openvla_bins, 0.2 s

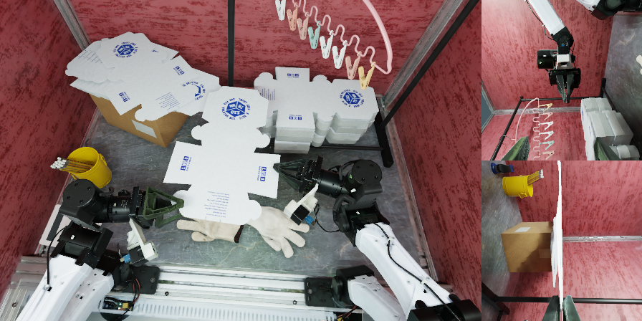R 91 18 663, -94 -30 17, 1 -51 -86, 2. L -131 103 604, 100 -2 2, -1 47 88, 54. Camera 853, 1 -50 -86

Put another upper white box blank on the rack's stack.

128 128 128 127 128 128 0 126 130 128 127 128 130 140
